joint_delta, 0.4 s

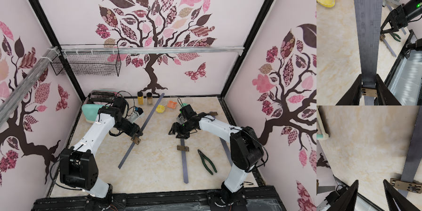R joints 28 102 71 -38 -24 39, 322 -60 95, 11 52 -85, -9 -84 -53, 52. L joints -12 88 77 -65 35 24, 285 144 188, 7 -60 -80, -67 -62 41, 27. Camera -147 64 889, 67 -3 -74, -3 -100 2

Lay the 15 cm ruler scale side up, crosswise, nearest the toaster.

R503604625308667440501 L561560568380352741473
